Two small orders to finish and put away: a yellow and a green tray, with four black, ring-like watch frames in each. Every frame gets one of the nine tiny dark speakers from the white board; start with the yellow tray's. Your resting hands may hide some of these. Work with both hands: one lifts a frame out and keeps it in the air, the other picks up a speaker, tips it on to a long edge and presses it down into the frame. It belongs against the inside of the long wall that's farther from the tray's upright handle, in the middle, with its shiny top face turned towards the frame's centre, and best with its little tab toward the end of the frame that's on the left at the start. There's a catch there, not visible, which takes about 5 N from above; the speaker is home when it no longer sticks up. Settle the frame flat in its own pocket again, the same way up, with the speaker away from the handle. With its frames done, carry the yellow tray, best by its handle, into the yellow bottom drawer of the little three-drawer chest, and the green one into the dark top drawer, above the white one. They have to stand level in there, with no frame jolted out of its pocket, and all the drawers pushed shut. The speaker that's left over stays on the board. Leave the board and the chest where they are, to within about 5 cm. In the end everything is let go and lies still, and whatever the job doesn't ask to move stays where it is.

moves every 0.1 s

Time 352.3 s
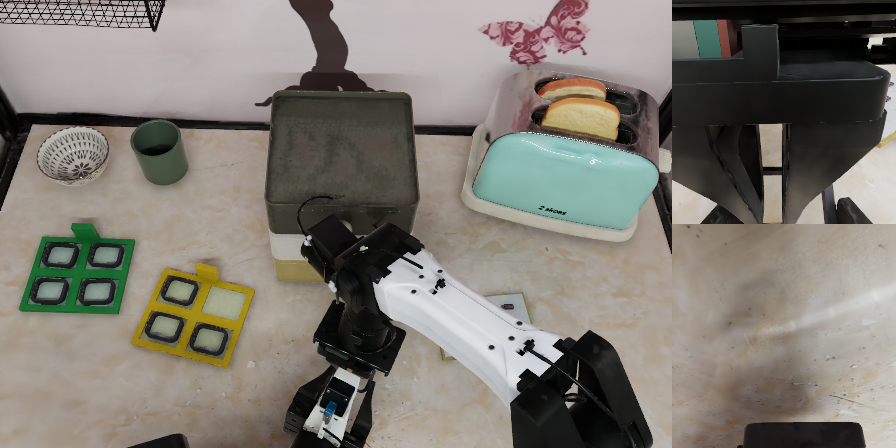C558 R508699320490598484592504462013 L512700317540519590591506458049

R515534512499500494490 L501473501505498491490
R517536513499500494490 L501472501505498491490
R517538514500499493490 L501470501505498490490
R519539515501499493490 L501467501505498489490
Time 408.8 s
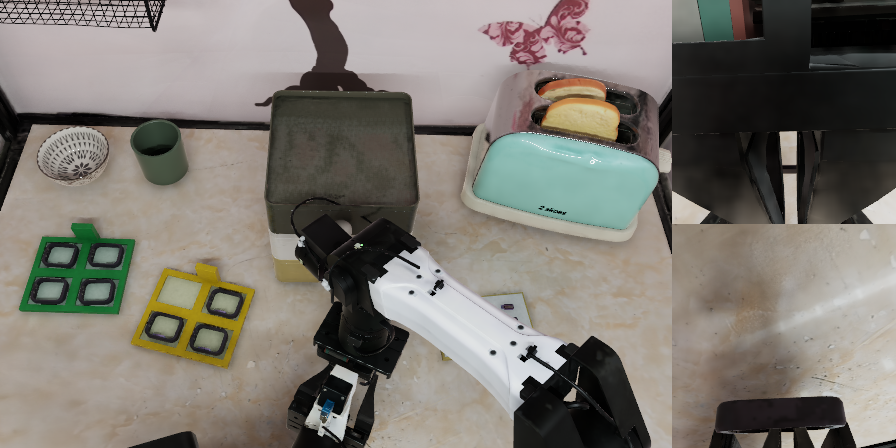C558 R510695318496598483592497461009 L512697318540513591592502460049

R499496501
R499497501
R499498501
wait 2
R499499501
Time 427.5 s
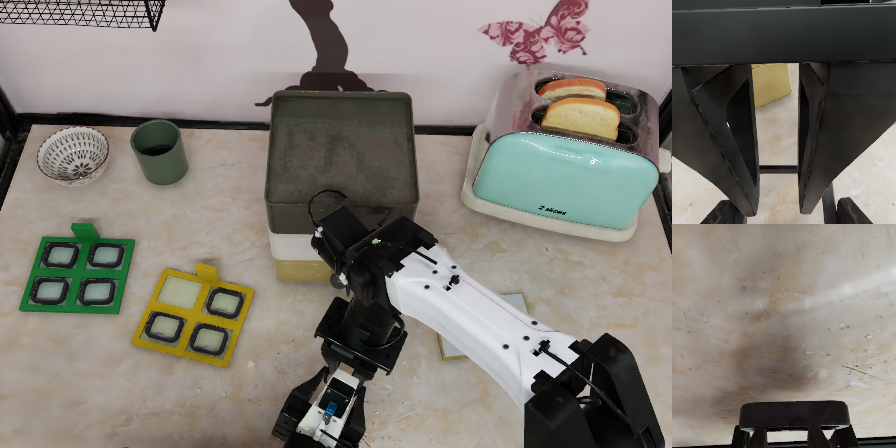C558 R506695318479595477591511460023 L508699315538526589590514458049

R501496497 L499500500
R500497497
R500497498
R500498499 L500498500
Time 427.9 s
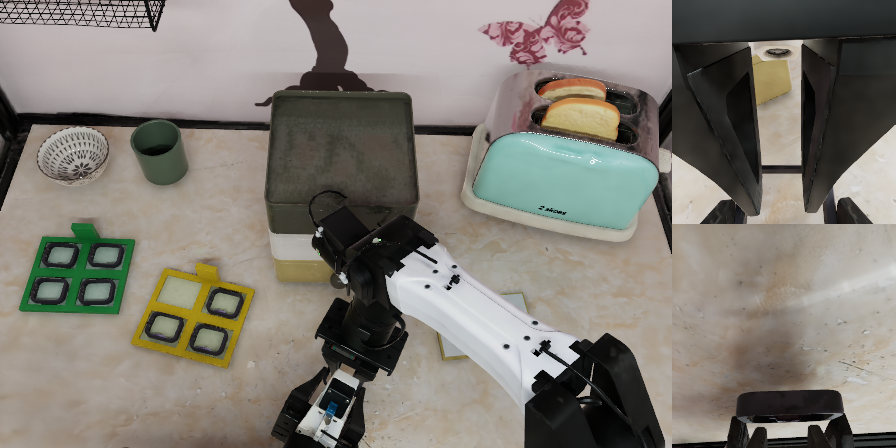C558 R506694318479595476591510461023 L508699315537527589590515458049

L500498500
L500498500
L500498500
L500498500
L500498500
L500498500
L500498500
L500498500
L500498500
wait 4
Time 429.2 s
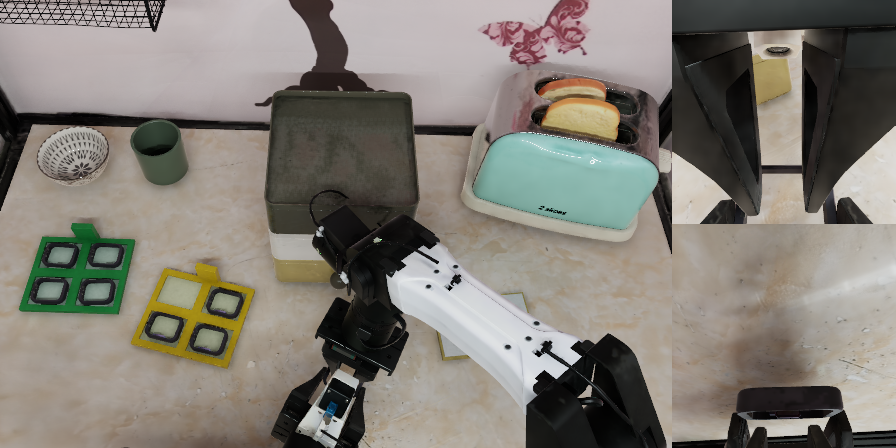C558 R506694318479595476591511461023 L508699315537527589590514458049

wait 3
R500498500
R501495501
R503487502
R505479504
R507476505502499499500 L499502500
R508477504503498498500 L499505500
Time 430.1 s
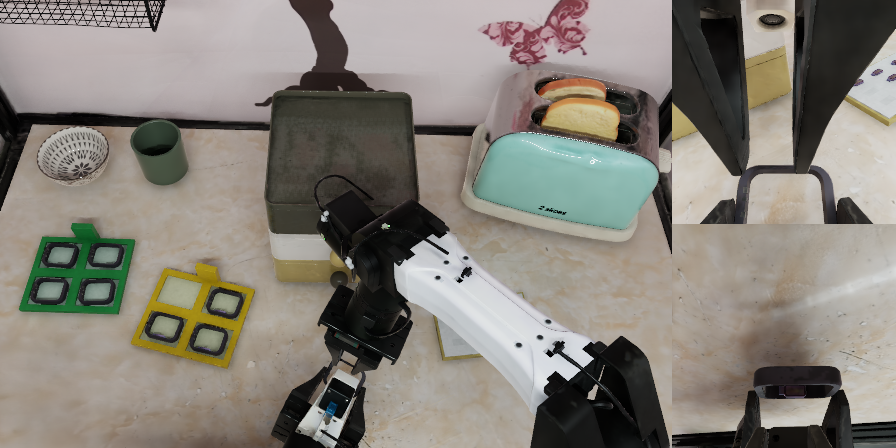C558 R507688320477595478591513460023 L508699315538527589590514458049

R510484505509497496500 L499507499
R512489508516495494500 L498510499
R513495512521494493500 L498514499
R513500515524494492500 L497518498
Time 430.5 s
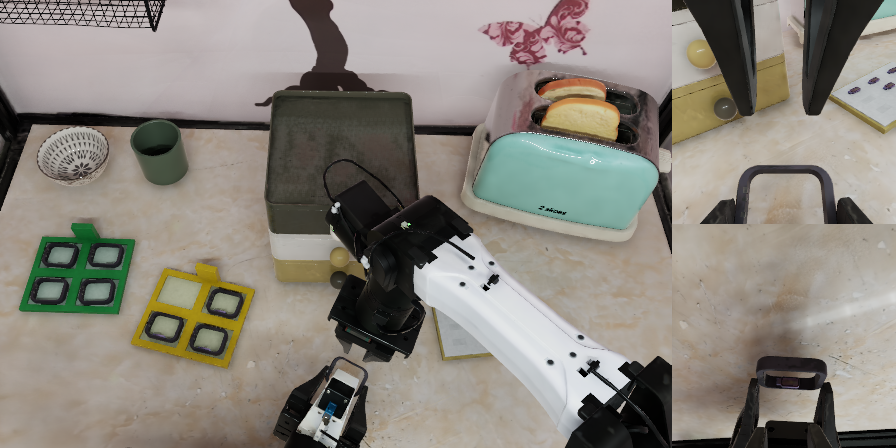C558 R511682322480598491592515465023 L509698315538525589590512458049

R509505517526493492500 L489517503498499503490
R506507519527493492500 L481514507497498502490
R505506521527493492500 L470512514495497502490
R504504525528494493500 L462509519494497502490
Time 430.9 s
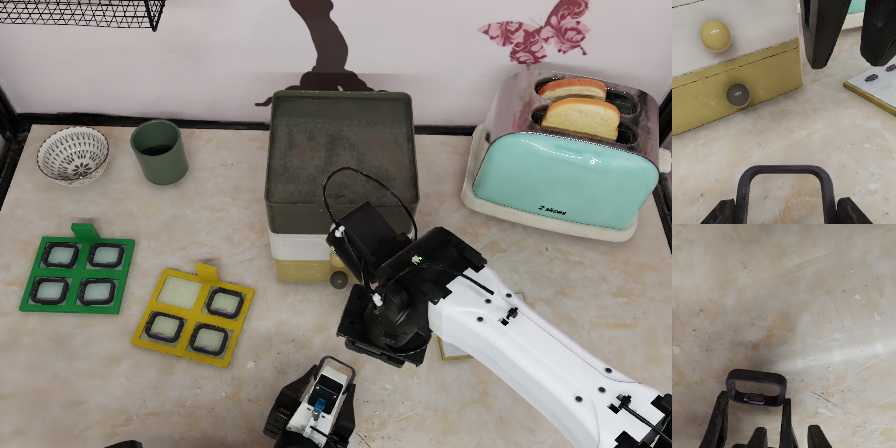C558 R514683323487599511595515474023 L503701318535527590591513461049

R501503523523495495500 L470504516494499501490
R501503522522496495500 L472504514493500501490
R499503522523495495500 L471509514492501502490
R499504519521496495500 L471513512492501503490
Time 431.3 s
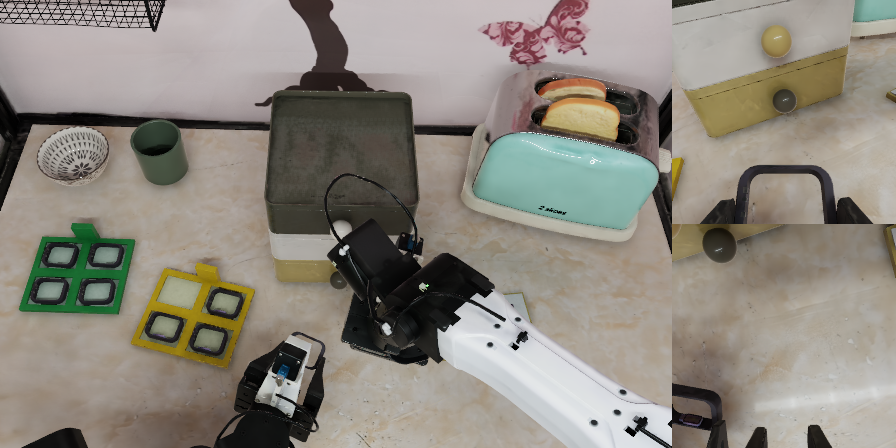C558 R516684327490595529597515482023 L493698325531529591593509466049

R498503519522495495500 L468514513491500503490
R497502522523496496500 L468513513490501503490
R497502520521496496500 L471512512491502503490
R495502521522496496500 L469512513490502503490
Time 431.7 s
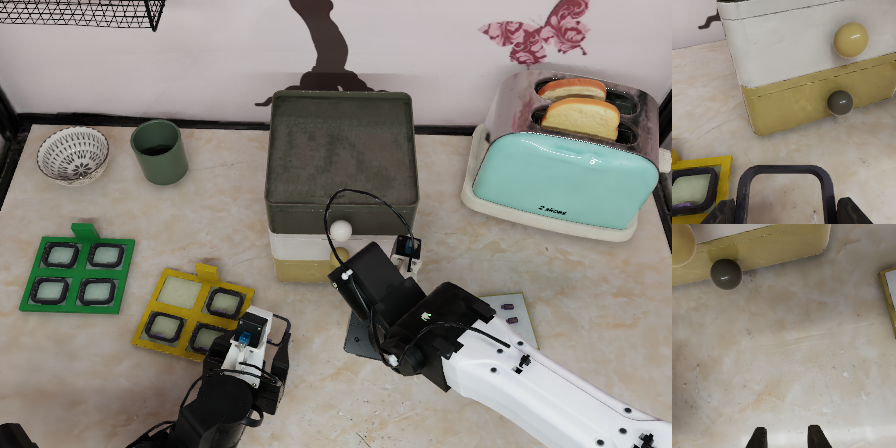C558 R517686330493590543598514488023 L482697332526533591595506470049

R493502522524496496500 L469515512489502504490
R493502519523496497500 L471515510490503504490
R492502520524496497506 L471513511490503504490
R491500522525496497506 L472512512490503503490
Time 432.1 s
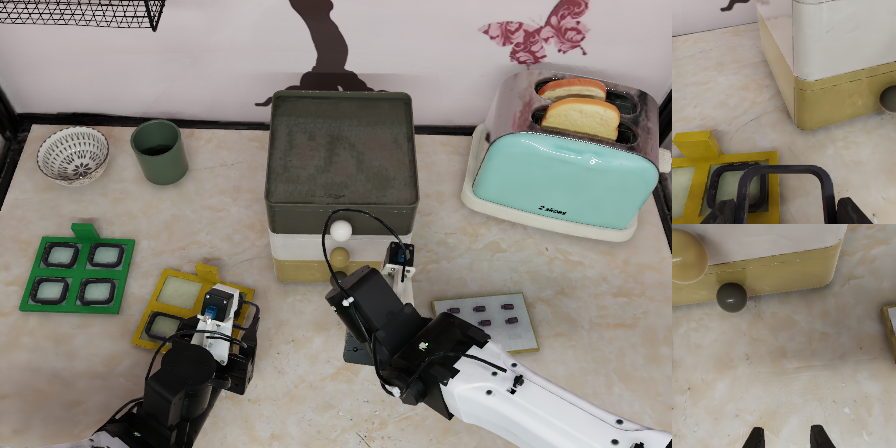C558 R517689332494582557599510496027 L470698337522540589596505473049

R490499521523497498500 L475510512491503503490
R489500520524497498506 L475506515492503502490
R487501521525497498506 L474505517492503501490
R488503518523497498500 L476504515492503501490
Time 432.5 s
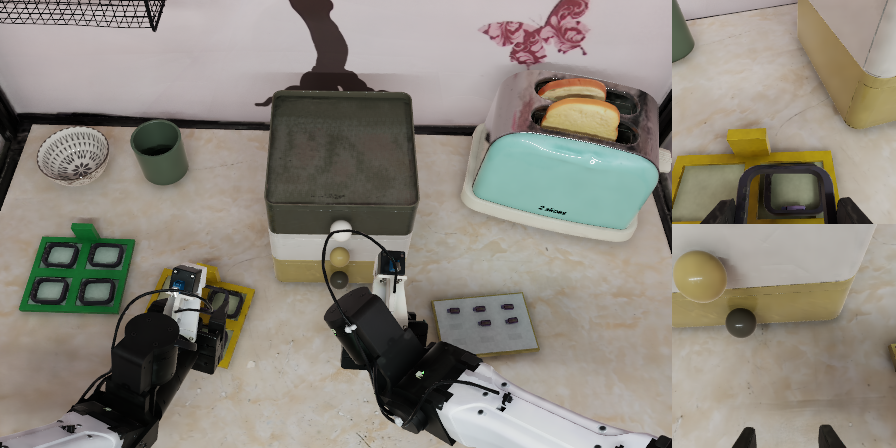C558 R515691335493570571600508503034 L459699343518546587597504477049

R486507521525497498505 L475504515492503501490
R484512523526497497505 L476506515491503501490
R486513519522498497500 L481506512492503501490
R484512520523497497505 L483511511493503501490
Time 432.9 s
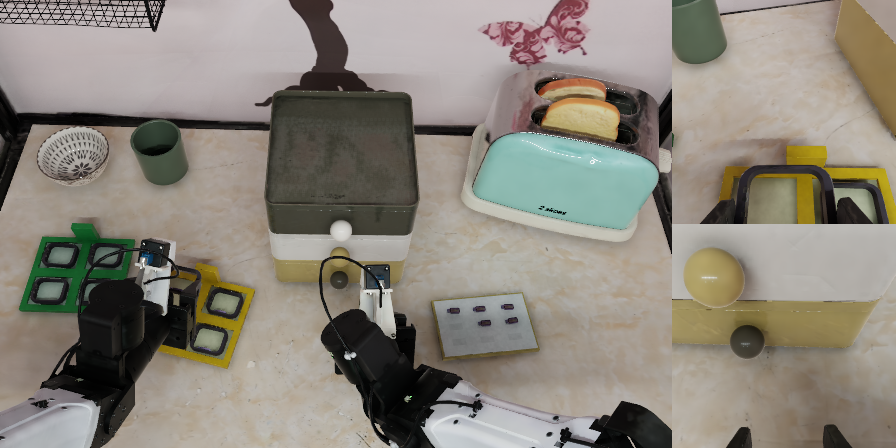C558 R513697339492557582600502508040 L450697349516550585598503480049

R483507521525497499505 L487518508492504501490
R486506518522498500500 L490521506492504501490
R487506514519498500500 L493523504494504501490
R487500512517499501500 L498522503496504500490
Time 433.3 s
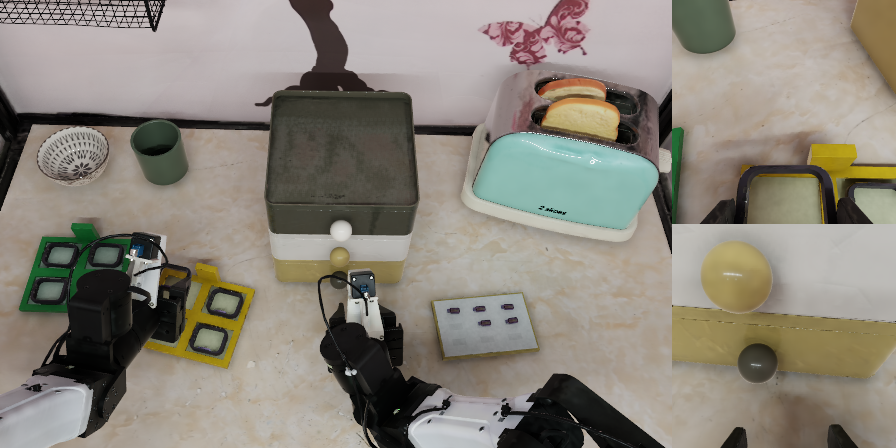C558 R510702344490544589599497512043 L446701351516554583598502480049

R487501510515499502500 L499521503497504500490
R489504507512500501500 L499517504498503500490
R490504505509500501500 L500513504499503500490
R490503504507501502500 L501512503500503500490
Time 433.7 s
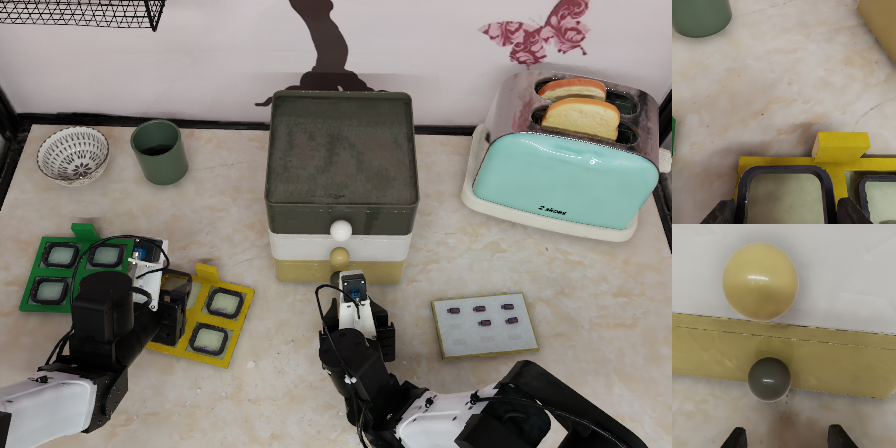C558 R508704346489537592599495514043 L445705352516556582598502480049

R489503504506501502500 L501513503500503500490
R489504505505501502500 L501514503500503500490
R490505504504501502500 L500514501499503500490
R493505502503501502500 L500512500499503500490
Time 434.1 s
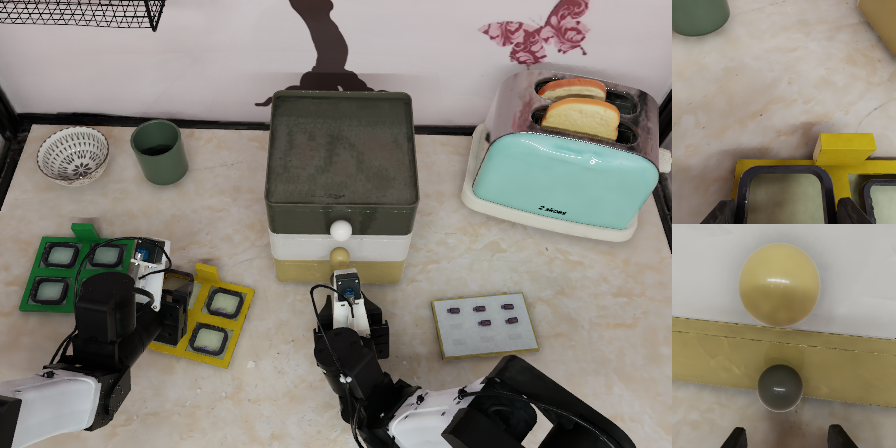C558 R506705348489535593599495514043 L445706352516555582598502480049

R494503500503501502500 L500510499499503500490
R495503500503501502500 L500510499499503500490
R495503500503501502500 L500511498498503500490
R495503500503501502500 L500512498498503500490
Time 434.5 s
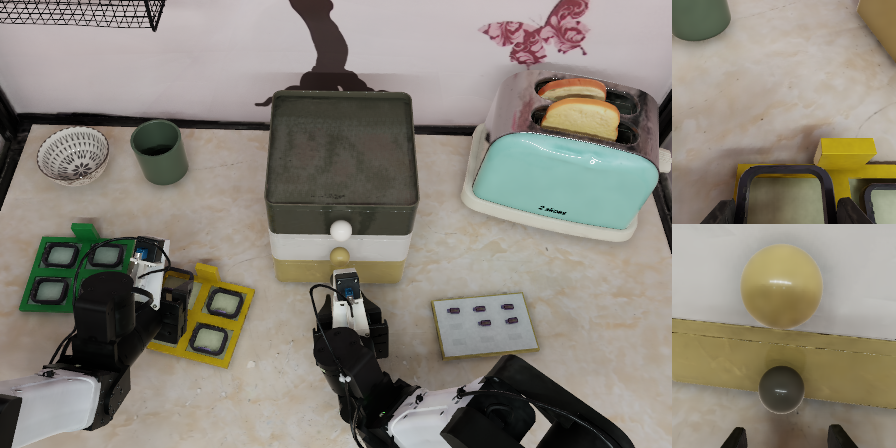C558 R505705348488534593599495514043 L445706353516554582598502479049

R495503500503501502500 L500512498498503500490
R496502499 L500510497498502500490
R498500500 L501506497
R499497501 L501502498
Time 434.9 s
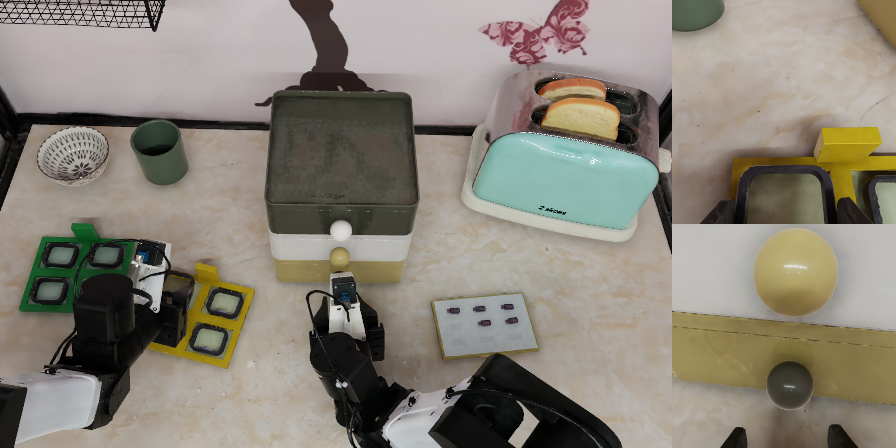C558 R504706348488532594599496513043 L445708353518555581597502477049

L501502499
hold
L500502499
R501502499
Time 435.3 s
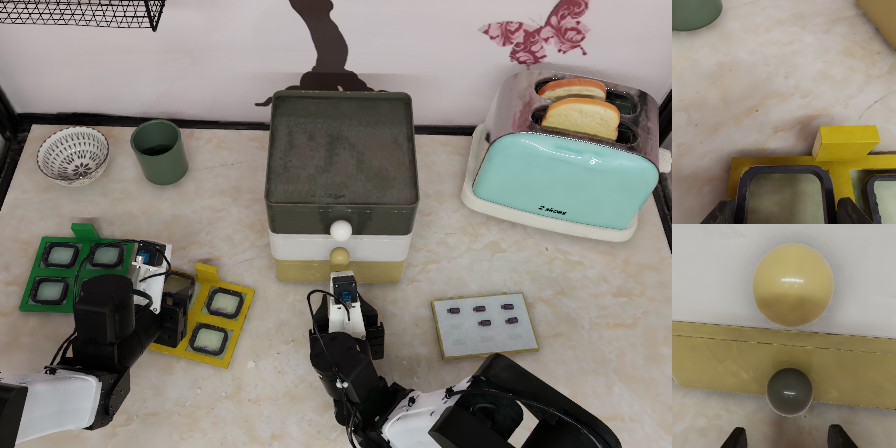C558 R504705348489531594599497513043 L445709352518555581597502477049

R501502499
R501502499
R501502499
R500502499
R501502499
R501502499
R501502499
R500502499
R500502499
R501502499
R501502499
R500502499
R500504502 L499504500
R499507506 L499507500
R498507510 L499509500
R497503515 L499508501
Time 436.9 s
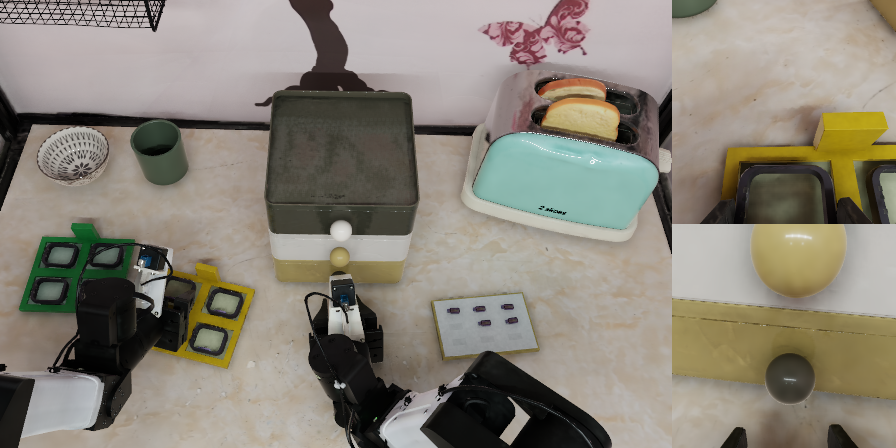C558 R504709348489533594599495513043 L445712352518557580597501477049

R496496513 L499503502
R498493515 L499500503
R499494514 L499499503
R499495515 L500499502
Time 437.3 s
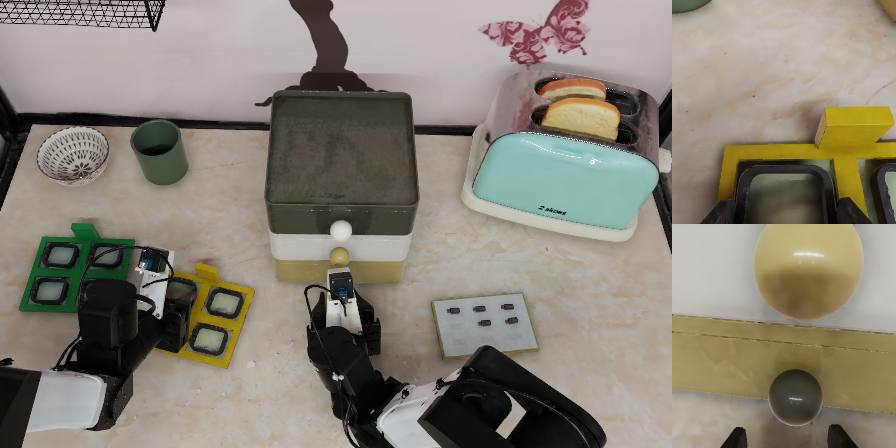C558 R503708351489532594599497513043 L445713352518556580597501477049

R499497513
R500498512 L499500501
R500498513 L499501501
R500497513 L499502501
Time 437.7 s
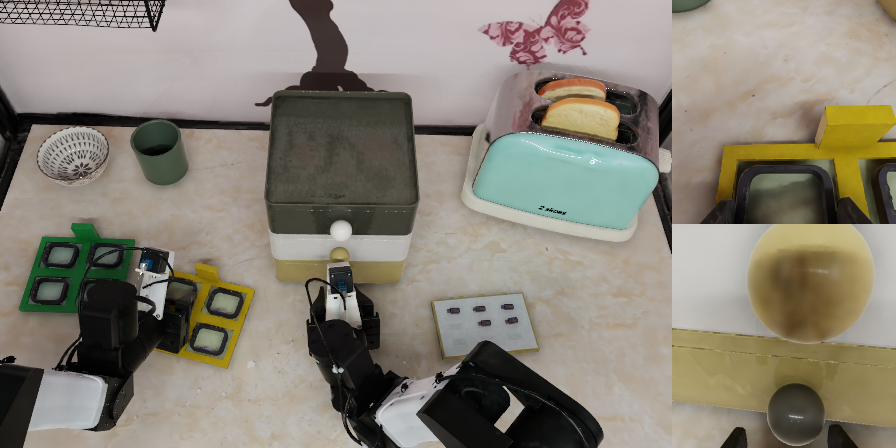C558 R503708353488532594599497513043 L445713352518556581597501477049

R500497512
R500497508
R500497506
R500497506
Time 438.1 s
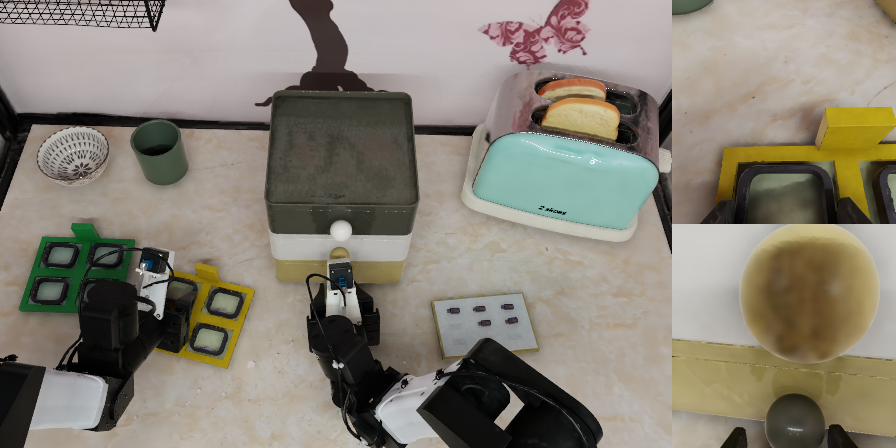C558 R503708354488532594599497513043 L445713352518555581597502477049

R500497506
R500497506
R501498504
R500500501
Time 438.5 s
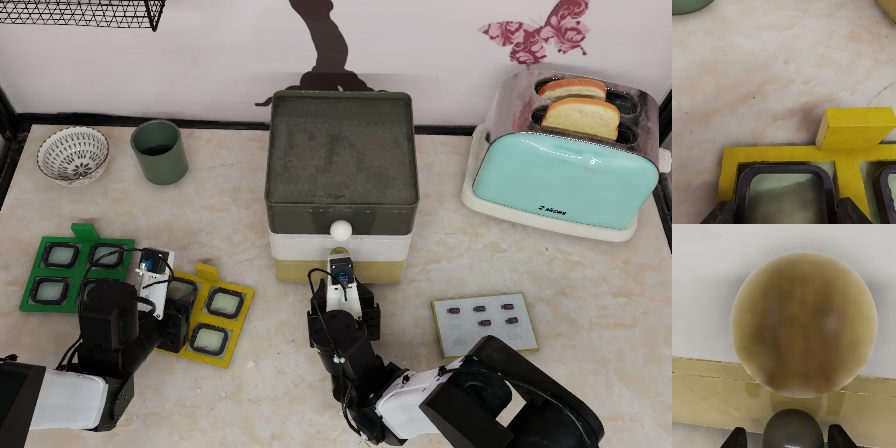C558 R503707355488532594599497513043 L445713352518555581597502477049

hold
hold
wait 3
R501499500500500500491 L500501500500500500514
R501498501500500500491
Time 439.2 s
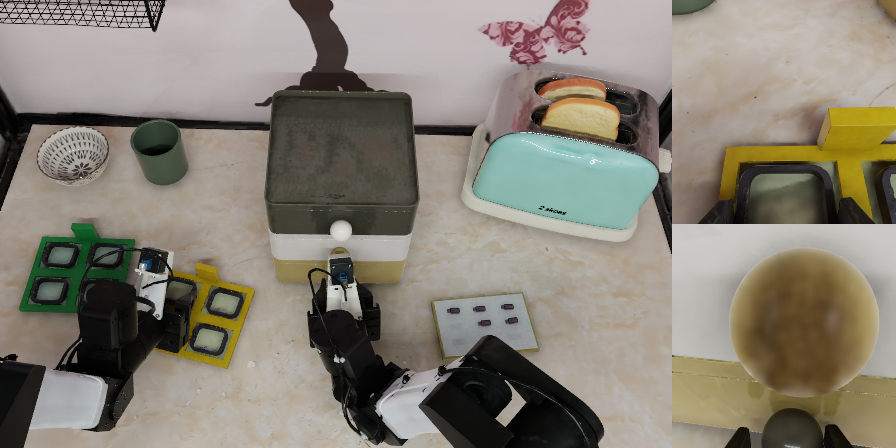C558 R503707355488532594599497514037 L445714352518555581597502477056

R501498501500500500481 L500501500500500500511
R501498501500500500486
R499498500500500500489 L501494501
R499498500500499500490 L501490501
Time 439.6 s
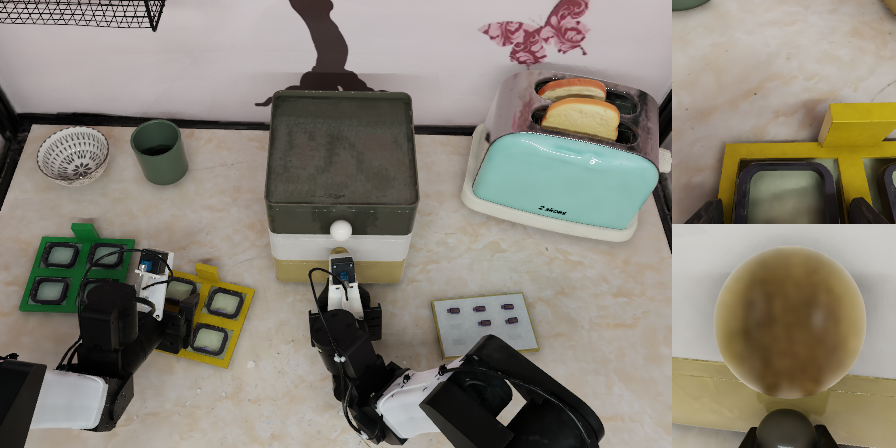C558 R504708356489532594599496513028 L445714352518556581597501477061

R499498496500499500490 L501480500
R499497491 L500469499
R500498483 L501465500
R502498476 L501466501
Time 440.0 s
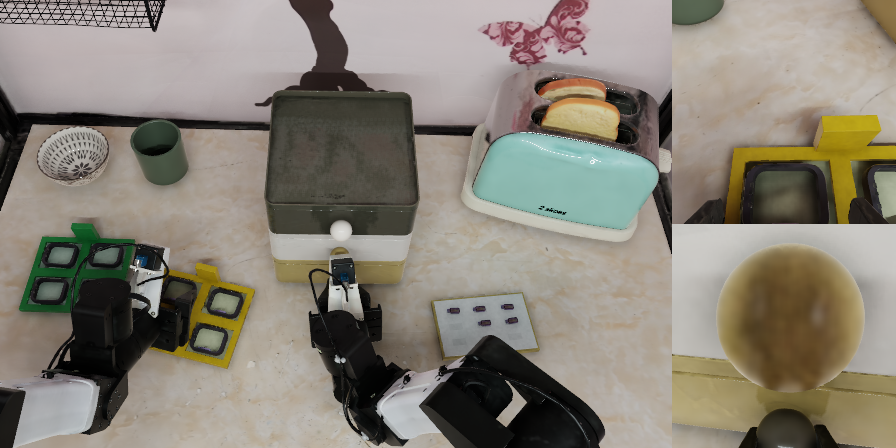C558 R504708355489532594599496513028 L445708351518556581597501477061

R502498472 L501475503497495498500
R502498473 L501481503493490496500
R502498475 L503481504491484494500
R502498475 L503481503489480492500
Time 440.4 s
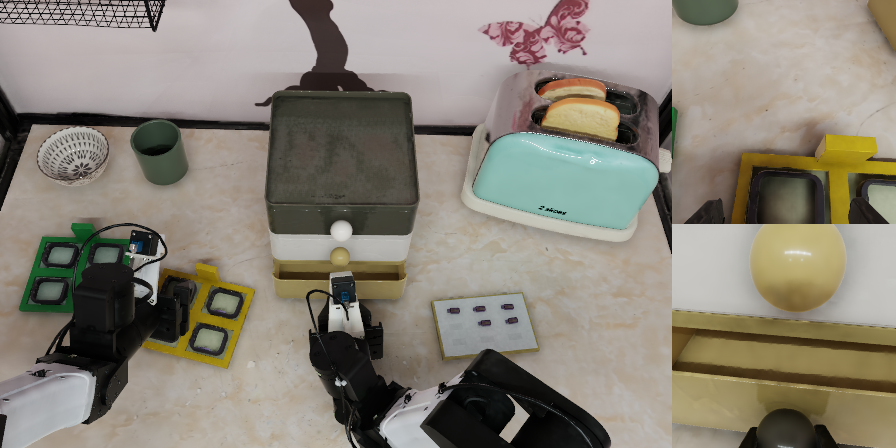C558 R504708348489532594599496513028 L445704352513560579599497486061

R502498475 L503484502488478492496
R502498475 L500486502487476491500
R502498475 L500488501486475492495
R502498475 L501490500485474492500
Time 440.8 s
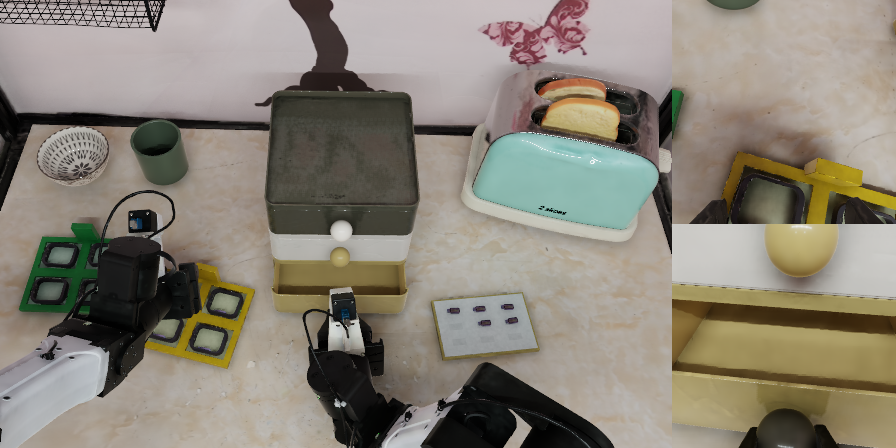C558 R504708342489532594599496513028 L447699355503568573599487507057

R502498475 L502494500484474492500
R502498475 L502501498483474492500
R502498475 L501506496482474493500
R502498475 L501505495482474493500
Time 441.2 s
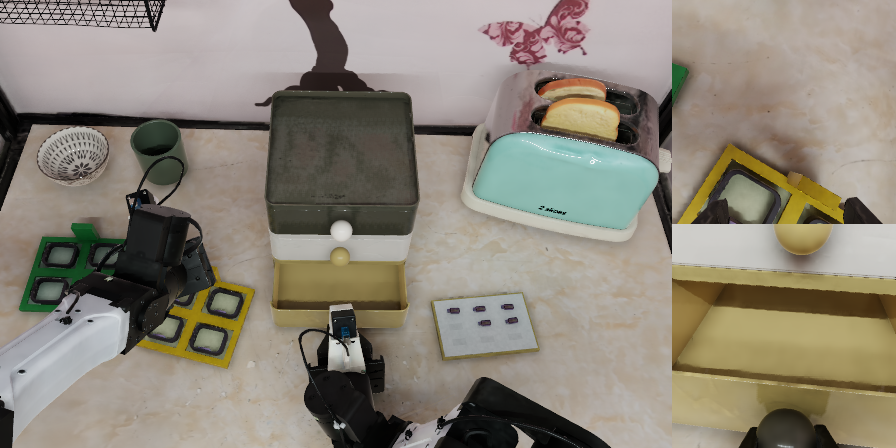C558 R504708336489532594599496513028 L450698358495578563593481532056

R502498475 L501503494483474493495
R502497475 L500502494483474493495
R502497475 L500502492483475494495
R502498475 L501502491482475494500
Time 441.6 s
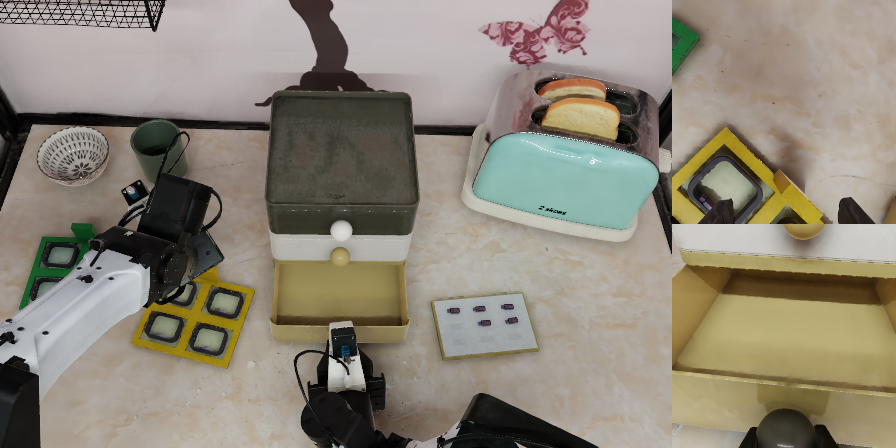C558 R505708330489532594599496513028 L451698361490586549581478555050

R502498475 L502502490482475494500
R502497475 L502501489482475494500
R503497475 L503502487481476494500
R503498475 L504502486481476493500
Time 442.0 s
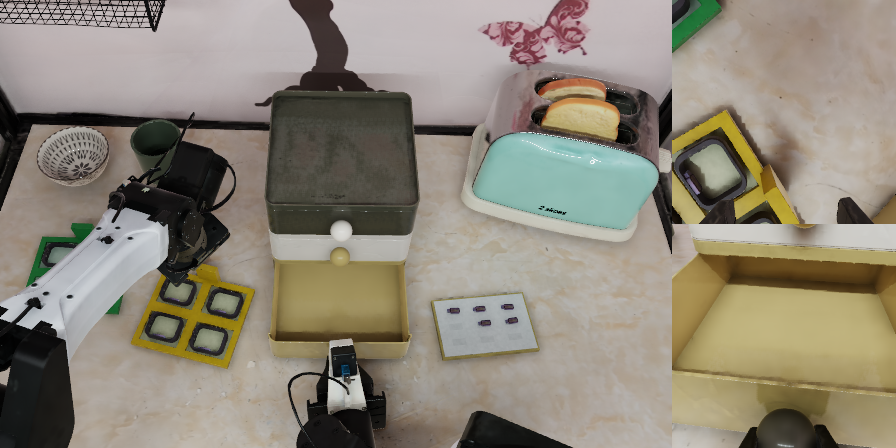C558 R505708324489532594599496513028 L452698364487593535564481575050

R503497477 L504502485480477492495
R503497478 L505502484480477492495
R503497479 L505502483479477492495
R503497480 L503502483480477493500
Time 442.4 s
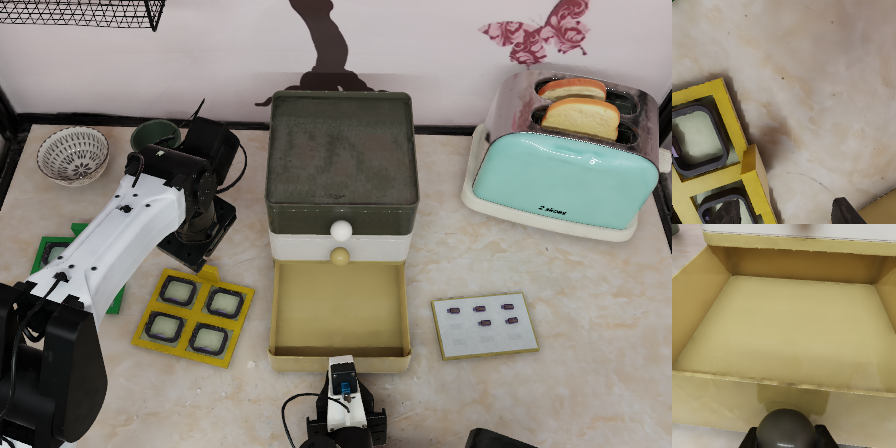C558 R505708319489532594599496513028 L456699366490597521545486588044

R503497485 L500502481482482495500
R503497487 L500503479482483495500
R503497488 L500503479482482495500
R503497487 L500505482485486496500
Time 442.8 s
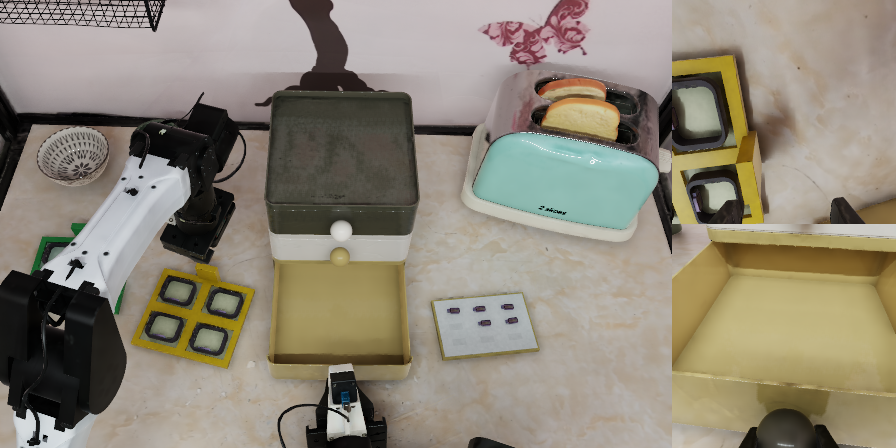C558 R505708317489532594599496513028 L456700367495599510529492595043

R503497488 L499507481488491498500
R503497489 L498508479490495500500
R503497491 L498505482492497501500
R503497492 L498503484492498501500
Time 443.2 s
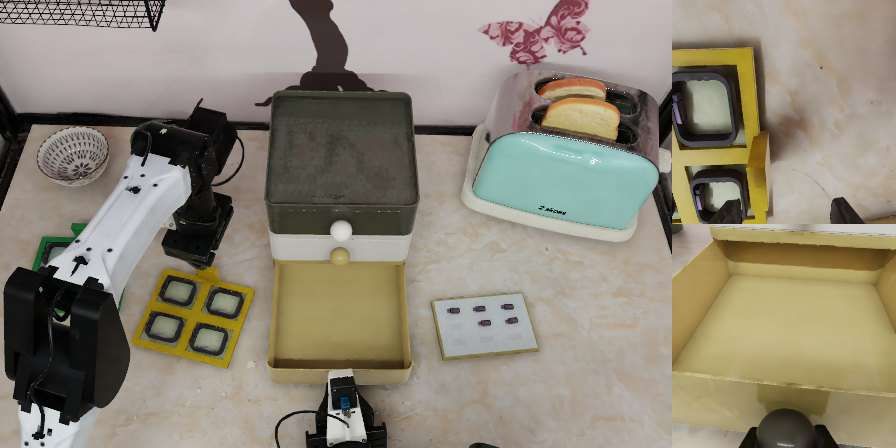C558 R505708315489532594599496513028 L456702365496600505524496597043

R503497493 L499500487494499501500
R503497493 L499499487494499501500
R503497495 L498499487494499501500
R502497497 L498499487494499501500
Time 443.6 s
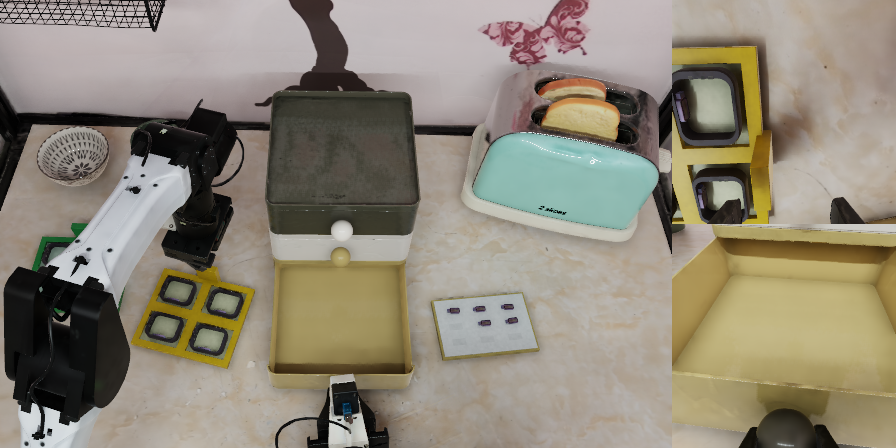C558 R505707314489532594599496513028 L456702365496600503523498597043

R501497499 L499499488495499501500
R500498500 L499499491496500501500
L500499495
R500498501 L501499498
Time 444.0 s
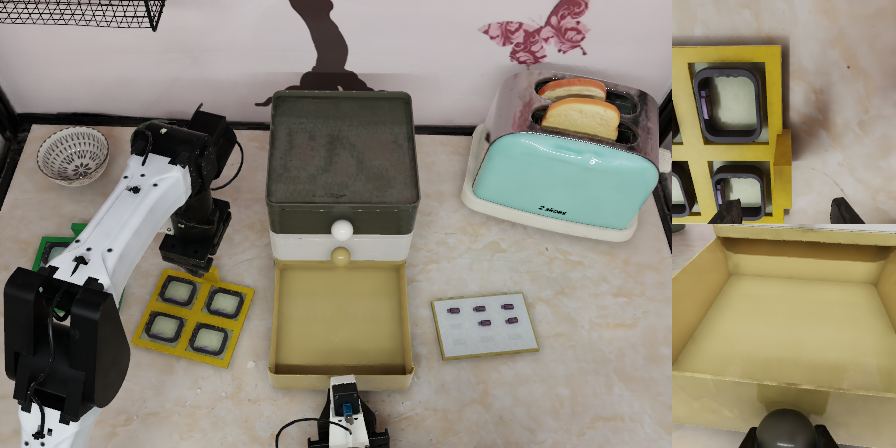C558 R505707313488532594599496514028 L455702362495600499523502597043

R500498501
hold
R500498501
R500498501
hold
hold
R500498501
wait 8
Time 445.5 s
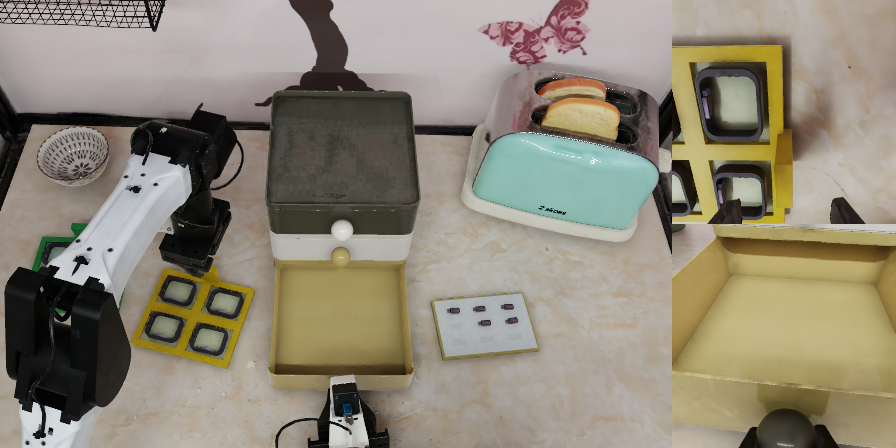C558 R505707313488532594599496514028 L455702362495600499523502597043

R500499501500501500514 L500504499
R500499501500501500509 L500509498
R500499501500501501517 L500513497
R499504500499500502510 L500514496
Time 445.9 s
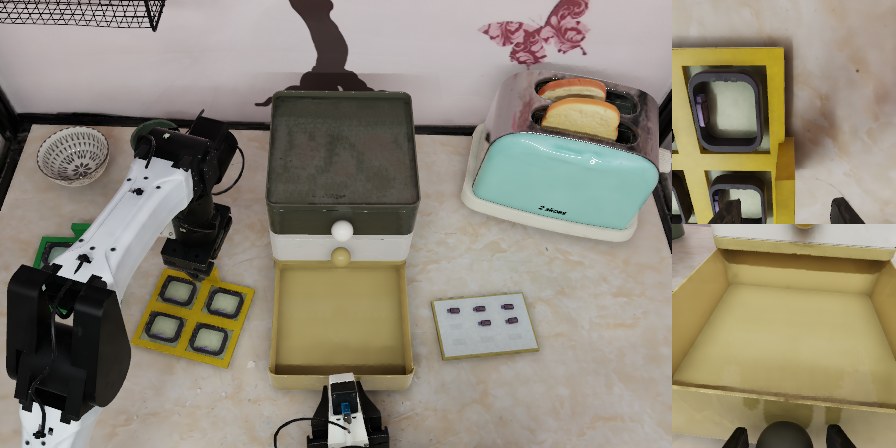C558 R505705314490530595599494513045 L455706362495600498523503597043

R500506492498500502506 L500511499
R500505485 L500510500
R501504477 L500510499
R504502474 L500510499
